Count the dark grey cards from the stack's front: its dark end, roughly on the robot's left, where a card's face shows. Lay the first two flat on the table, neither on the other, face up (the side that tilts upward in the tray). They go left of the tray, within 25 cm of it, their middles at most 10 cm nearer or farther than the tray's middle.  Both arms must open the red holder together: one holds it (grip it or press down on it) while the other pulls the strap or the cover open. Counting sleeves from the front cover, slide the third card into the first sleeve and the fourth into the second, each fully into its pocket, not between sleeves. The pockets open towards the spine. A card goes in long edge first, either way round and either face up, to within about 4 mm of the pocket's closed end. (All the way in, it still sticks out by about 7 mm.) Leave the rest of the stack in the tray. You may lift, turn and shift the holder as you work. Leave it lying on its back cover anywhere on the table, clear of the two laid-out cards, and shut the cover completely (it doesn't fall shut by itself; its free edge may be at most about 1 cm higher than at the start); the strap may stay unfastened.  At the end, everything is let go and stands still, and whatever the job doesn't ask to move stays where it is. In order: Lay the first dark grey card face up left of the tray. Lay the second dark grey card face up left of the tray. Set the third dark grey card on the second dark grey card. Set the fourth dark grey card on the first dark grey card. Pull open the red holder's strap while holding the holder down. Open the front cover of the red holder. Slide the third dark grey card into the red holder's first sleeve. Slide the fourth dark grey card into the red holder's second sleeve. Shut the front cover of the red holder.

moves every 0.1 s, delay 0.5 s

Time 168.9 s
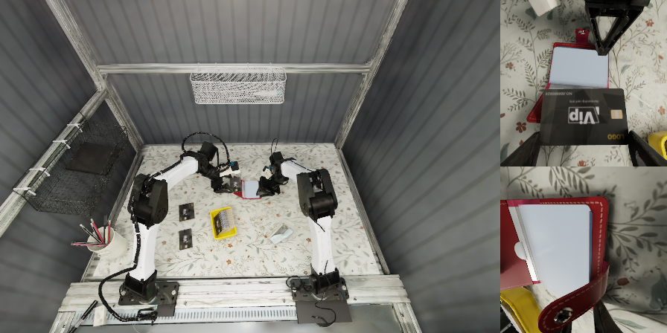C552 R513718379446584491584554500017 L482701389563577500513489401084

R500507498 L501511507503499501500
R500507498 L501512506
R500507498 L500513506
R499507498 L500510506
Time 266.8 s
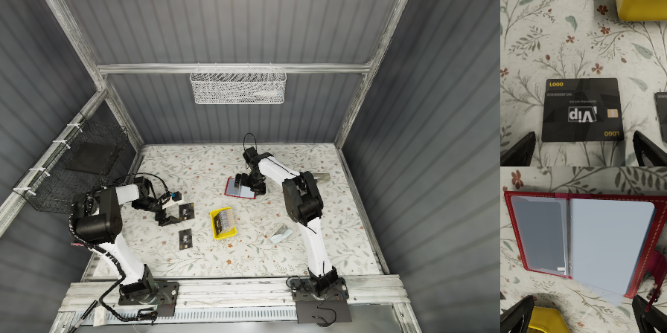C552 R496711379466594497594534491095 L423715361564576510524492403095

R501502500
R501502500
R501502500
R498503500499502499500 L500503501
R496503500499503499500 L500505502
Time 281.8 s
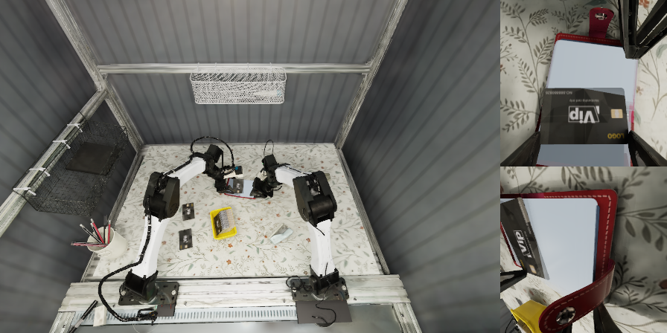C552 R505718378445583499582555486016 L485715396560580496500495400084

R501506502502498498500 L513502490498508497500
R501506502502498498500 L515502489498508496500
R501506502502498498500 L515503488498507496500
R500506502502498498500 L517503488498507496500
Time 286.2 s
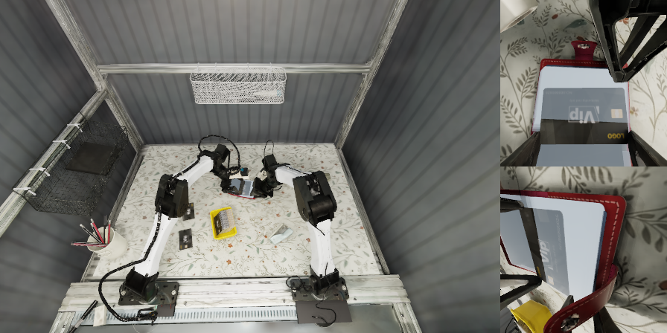C552 R505718378444583499582555486016 L493715394562577485485493401084

R500506501 L508502502
R500506501 L510502502
R500506501 L509502502
R500506501 L509502502
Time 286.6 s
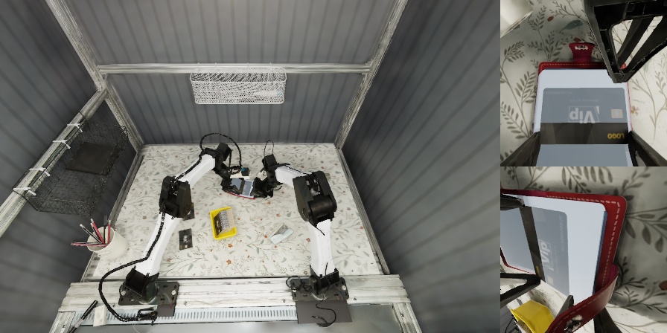C552 R505718378444583499582555486016 L493715394560578483481493402084

R500506501 L509502502
R500506501 L509502502
R500506501 L509502502
R500506501 L508502502
R500506501 L508501502
R500506501 L507502502
R500506501 L506501501
R500506501 L506501501
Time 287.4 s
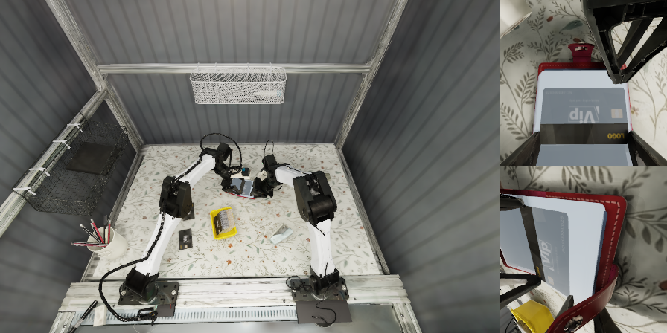C552 R505718378444583499582555486016 L493715394560578483480493402084

R500506501 L506501501
R500506501 L505501501
R500506501 L505501502
R500506501 L505501502
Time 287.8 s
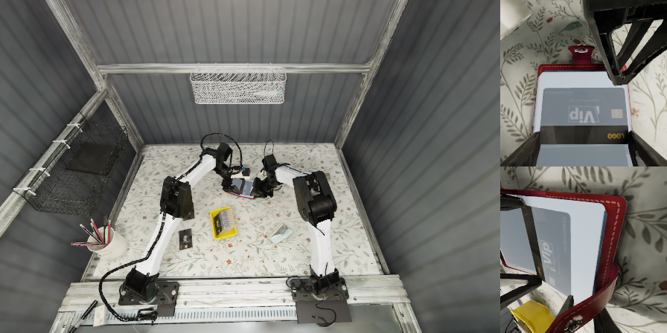C552 R505718378444583499582555486016 L494715394560578482480493402084

R500506501 L504501502
R500506501 L504501502
R500506501 L504501502
R500506501 L504501502
R500506501 L504501502
R500506501 L503501502
R500505501 L503501502
R500506501 L503501502
R500506501 L503501502
R500506501 L503500502
R500506501 L503500502
R500506501 L503500502
R500506501 L502500502
R500506501 L502500502
R500506501 L502500502
R500506501 L502500502
R500506501 L501500502
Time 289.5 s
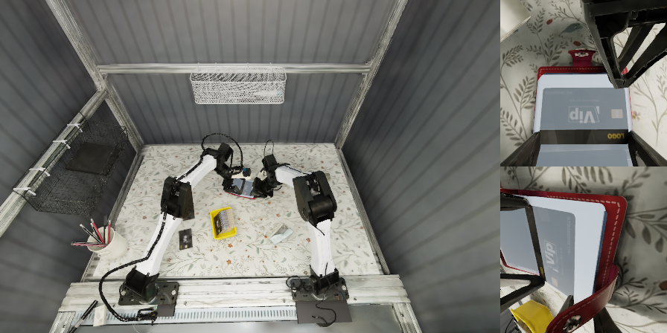C552 R505718379444583499582555486016 L495716393560578482480493402084

R500506501 L501500502
R500506501
R500506501
R500506501
R500506501
R500506501
R500506501 L501499501
R500506501 L501499501
R500506501 L502499501
R500506501 L503499501
R500506501 L502499501
R500506501 L502499501
R500506501 L502499501
R500506501 L502499501
R500506501 L501499501
R500506501 L501499501
R500506501
R500506501
R500506501
R500506501
R500506501
R500506501
R500506501
R500506501 L500499501501500500514
R500506501 L500499501501500500511
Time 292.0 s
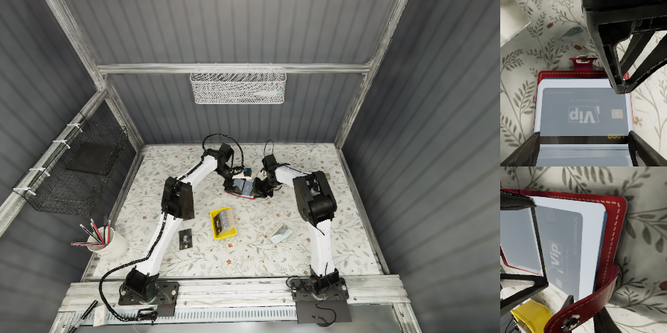C552 R505718379444583499582555486016 L496716393561577482480493402084

R500506501 L499499501501500500508
R500506501 L496500500
R500506501 L496500500
R500506501 L496500500
R500506501 L496500500
R500506501 L496500500
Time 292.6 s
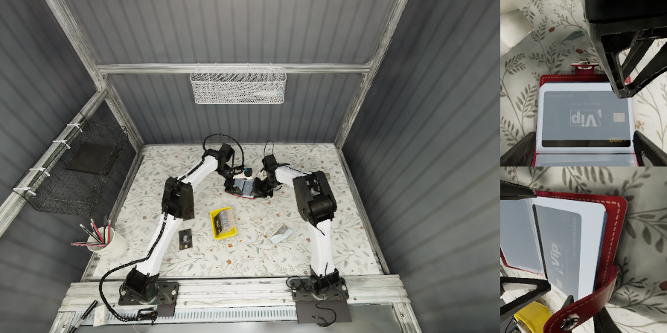C552 R505718379444583499582555486016 L497715394562577483480494402094

R500506501 L496500500
R500506501 L496500500
R500506501 L496500500
R500506501 L496500500
R500506501 L496500500
R500506501 L496500500
R500506501 L496500500
R500506501 L496500500
R500506501 L496500500
R500506501 L496500500
R500506501 L496500500
R500506501 L493495500
R500506501 L490490501
R500506501 L481479503
R500506501 L472468506
R500506501 L464464509498497502500
R500506501 L454467513496493504500
R500506501 L453483509488487506494
R500506501 L452496506482482508494
R500506501 L456502503478479508488
R500506501 L461500503477477508491
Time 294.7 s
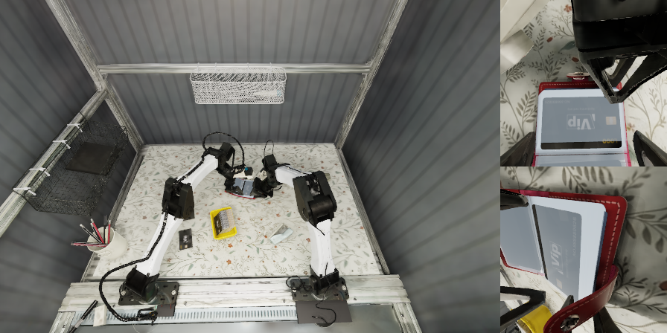C552 R505718379444583499582555486016 L498710392563575481478494403095

R500506501 L463496505478476507489
R500506501 L463493508479476507493
R500506501 L462494509479475507491
R500506501 L462495509479475507494
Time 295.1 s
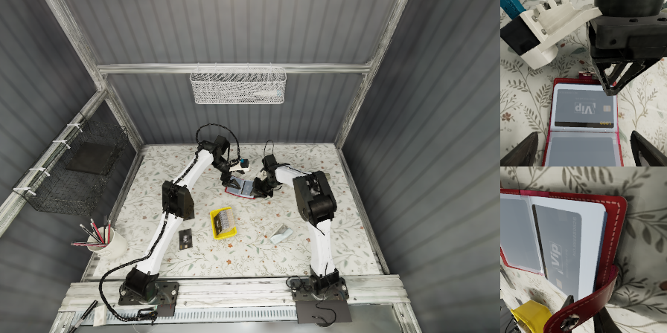C552 R505718379444583499582555486016 L493704395565573480486486402087

R500506501 L462496509478475507491
R500506501 L463496509478476507493
R500506501 L463496509479476507490
R500506501 L463496509479476507493
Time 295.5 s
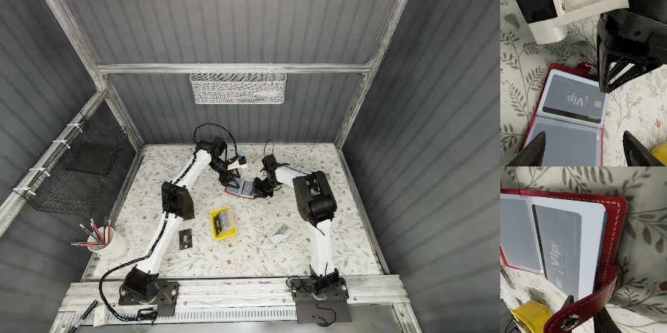C552 R505718379444583499582555486016 L490705395567570477507463407072

R500506501 L463496509479476507491
R500506501 L463496509479476507494
R500506501 L463496508479476507490
R500506501 L463496508479476507493
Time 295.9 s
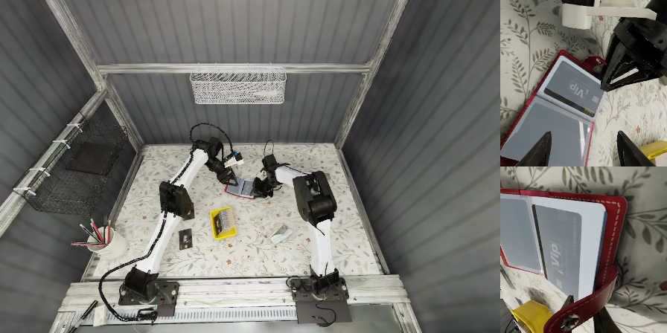C552 R505718379444583499582555486016 L486706396570568476526445421060

R500506501 L464496507479476507490
R500506501 L464497507478475507494
R500506501 L464499506478475507491
R500506501 L465494507480475507493
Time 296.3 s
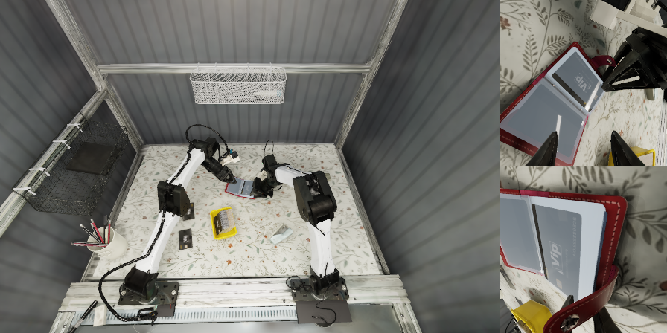C552 R505718379444583499582555486016 L483706397572565476540433437050

R500506501 L466482514489478506493
R500506501 L468474521497481504500
R500506501 L470479519501486503500
R500506501 L471486515502490503500
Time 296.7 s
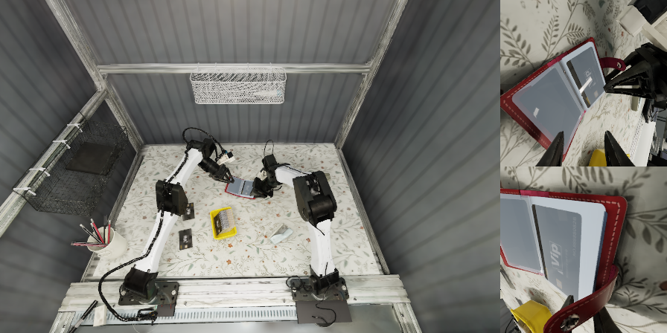C552 R505718379444583499582555486016 L479710397574562475553423464038

R500506501 L473489515504493503500
R500506501 L474487515506495503500
R500506501 L473488514507496504500
R500506501 L473491514507496504500
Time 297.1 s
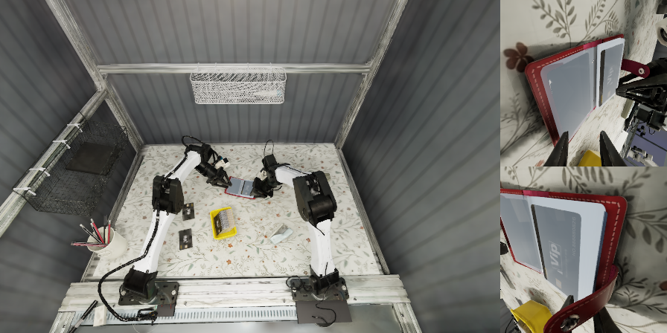C552 R505718379444583499582555486016 L475716396575561475560421489031

R500506501 L473494514507496505500
R500506501 L473494514506497505500
R500506501 L473494514506497506500
R500506501 L473494514506497507500
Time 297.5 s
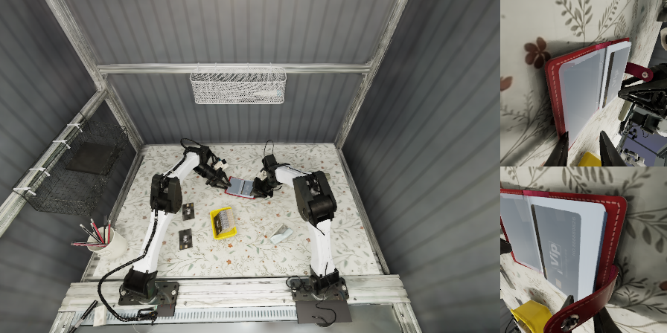C552 R505718379444583499582555486016 L474718396577559476560420495031

R500506501 L473494513506497507500
R500506501 L473494513506497507500
R500506501 L472494512505497507500
R500506501 L473494511505497507500
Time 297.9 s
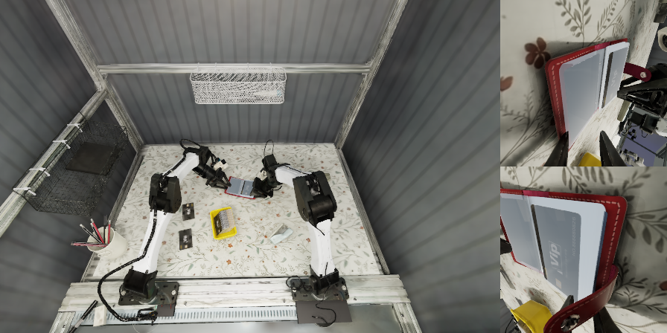C552 R505718379444583499582555486016 L474718396578558477559419495030

R500506501 L476494510505497507500
R500506501 L483494506504499505500
R500506501 L497492500502501502500
R500506501 L505493497
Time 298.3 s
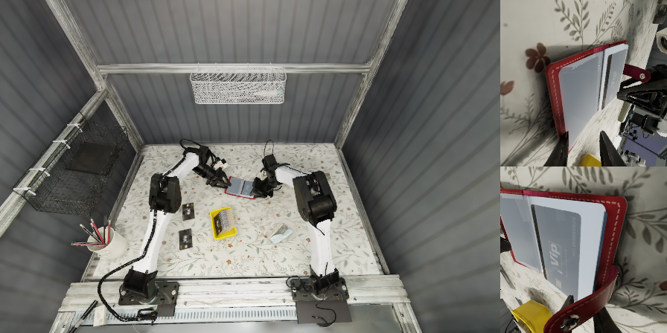C552 R505718379444583499582555486016 L474717397578558478558419494030

R500506501 L508496496
R500506501 L508497496
R500506501 L506498498
R500506501 L503498499
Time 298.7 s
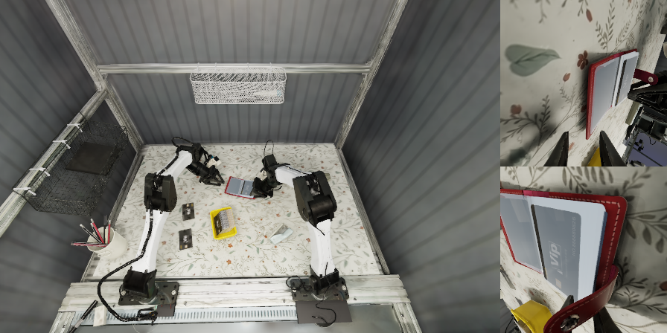C552 R505718379444583499582555486016 L465717401575564484564423494030

R500506501 L501498501
R500506501
R500506501
R500506501
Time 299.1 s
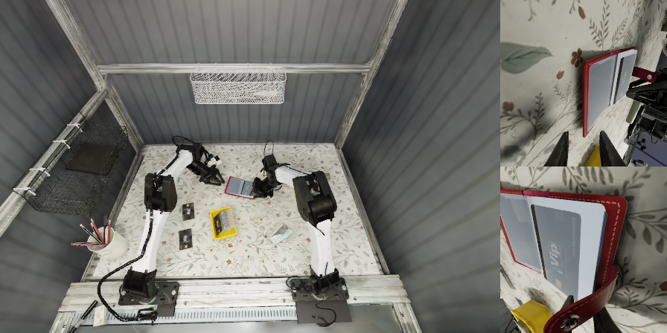C552 R505718379444583499582555486016 L466716400575564483564424492030

R500506501
R500506501
R500506501 L503507499
R500506501 L505512499
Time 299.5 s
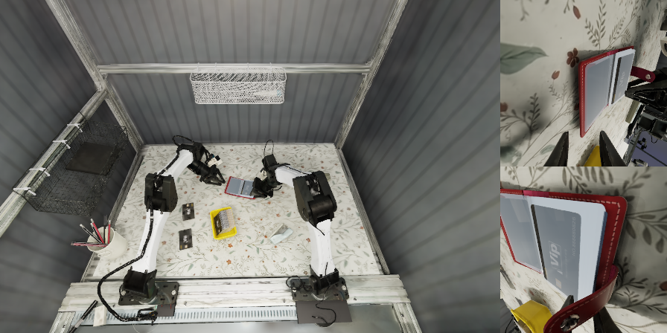C552 R505718379444583499582555486016 L466716400575564483564424492030

R500506501 L508516497499500500494
R500506501 L510516497500499500494
R500506501 L514512497500499500494
R500506501 L515506498
R500506501 L516500500
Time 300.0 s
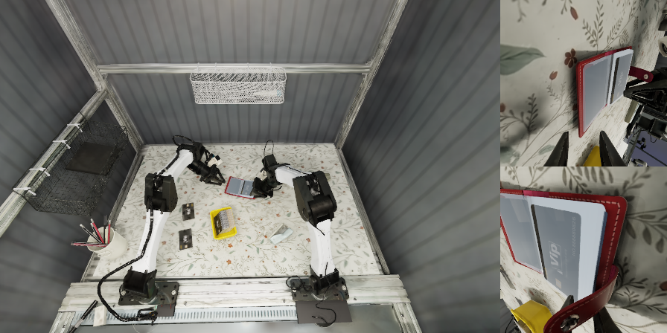C552 R505718379444583499582555486016 L467716400575564483563423492030

R500506501 L516499499
R500506501 L515496498
R500506501 L513494499
R500506501 L509487500
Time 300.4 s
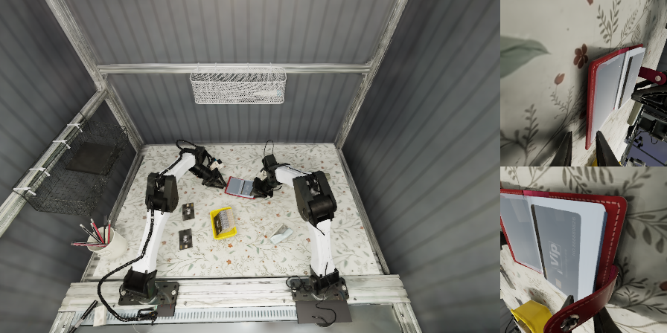C552 R505718379444583499582555486016 L469721398576563482563423494023

R500506501 L507482500
R500506501 L505484501
R500506501 L504487501
R500506501 L503491501
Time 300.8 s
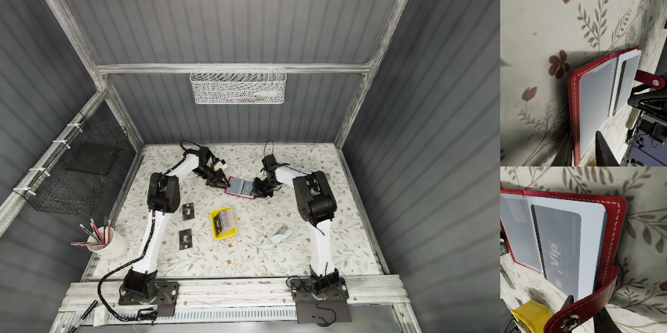C552 R505718379444583499582555486016 L474720398576563482563422493022

R500506501 L502494501
R500506501 L502494501
R500506501 L502494501
R500505501 L501495501
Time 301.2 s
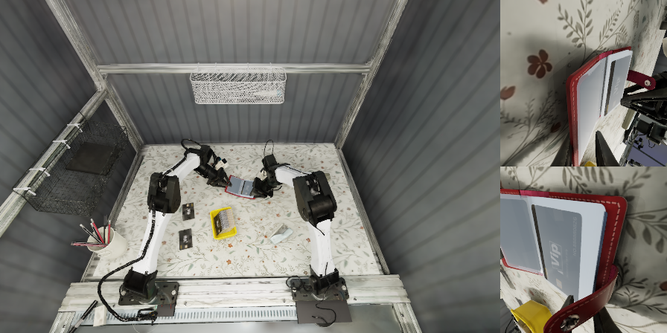C552 R505718379444583499582555486016 L475718397576563482563422493022

R500506501 L501496501
R500506501
R500506501
R500506501 L498502500
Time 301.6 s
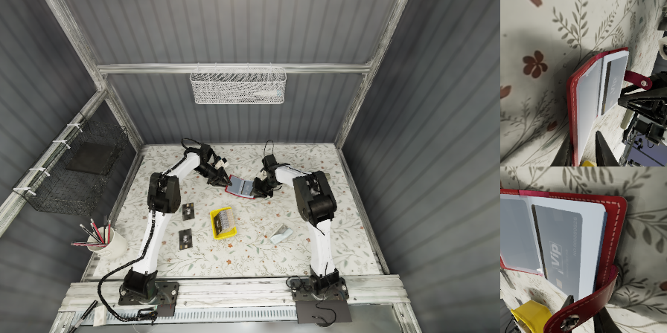C552 R505718379444583499582555486016 L475717398576563482563422493022

R500505501 L498502500
R500506501 L498502500
R500506501 L499503500
R500506501 L499503500
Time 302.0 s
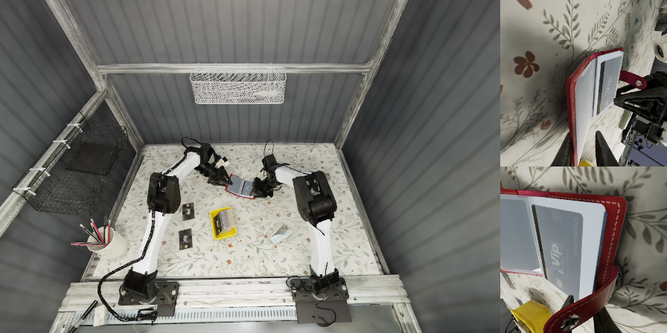C552 R505718379444583499582555486016 L476715398576563483563422493022

R500506501 L499503500
R500506501 L499503500
R500506501 L499503500
R500506501 L505494498
R500506501 L511486497
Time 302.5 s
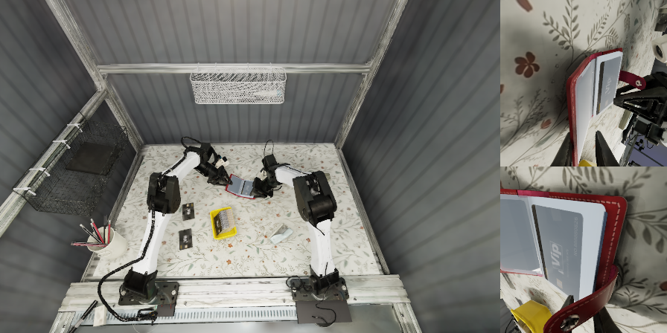C552 R505718379444583499582555486016 L476715398575563483563423493022

R500506501 L521479495
R500506501 L528473493
R500506501 L533472492
R500506501 L534475492
R500503501 L532483494
R500500501 L531489496
R502498500501500498500 L526495498
R504495500 L525498499
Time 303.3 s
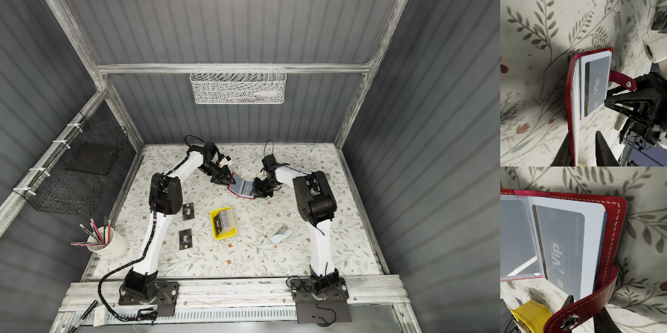C552 R505718379444583499582555486016 L482711396575564483564423492022

R510495499 L527501499501500497500
R515494498 L530504498502501496500
R524485497 L531507498502502495500
R531477496 L533511497502502494495
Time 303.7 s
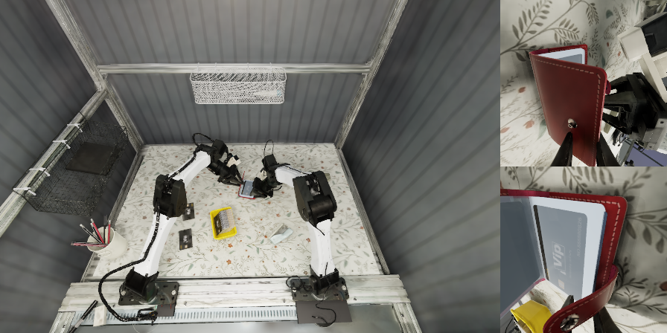C552 R505718379444583499582555486016 L490707393573566482566425493023

R538470494 L530514497502503494494
R538464493 L523516496500502495491
R532459492503498500500 L517519496499502497493
R525458494504497501500 L513521495497502498495
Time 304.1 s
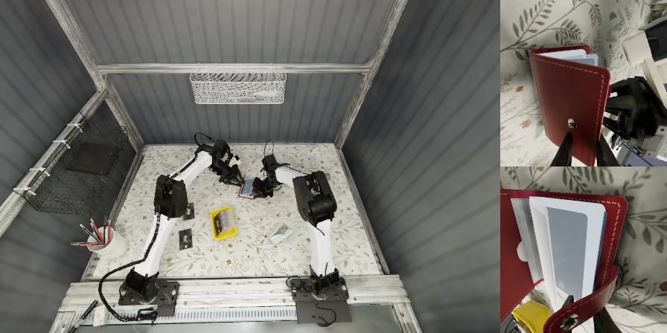C552 R505718379444583500582555487016 L492707393572567484568427495023

R515463495505497502500 L512521494497502499500
R507468497505497502500 L511525494497502499494
R502471499505497502500 L510529494497501500495
R501471500505498502500 L509529494496501500500
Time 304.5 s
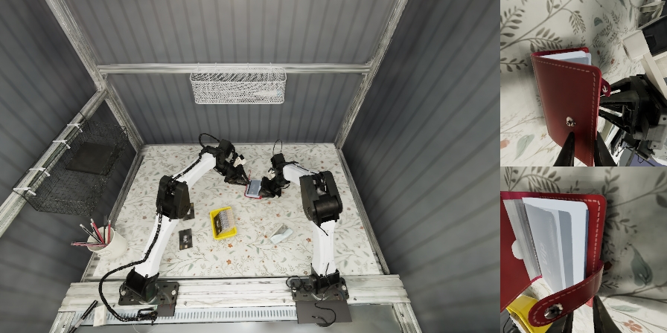C552 R516717378447585498584552483016 L498707393574565486565424492018

R501471501506498503500 L508530494496501501500
R501471502506498503500 L508533494496501501500
R500473503506499503500 L508535494497502501500
R499480503505499503500 L507537493496502502495
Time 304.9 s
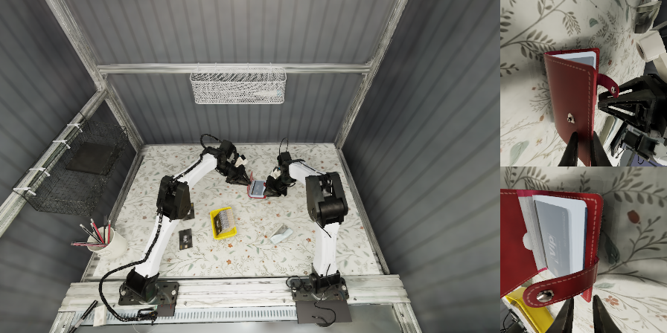C552 R520714377448585497584551483016 L500707393575564486564423491012

R499489502502500502500 L507539493496502502495
R498495502 L506540493496502502495
R498498502 L504536495496501502495
R498498502 L503531497497501502500
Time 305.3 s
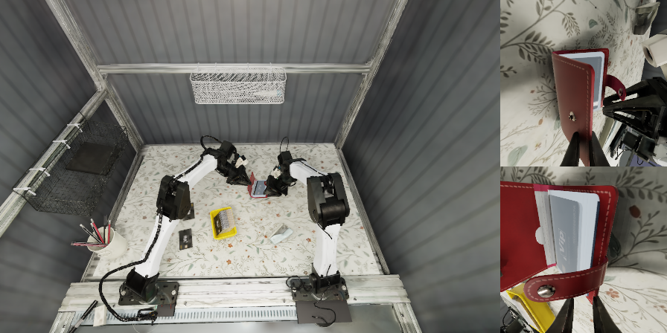C552 R521710376448585498585551485016 L500708393576563486562422491011

L502526499
L502525499
L502525499498500501504
L502525498
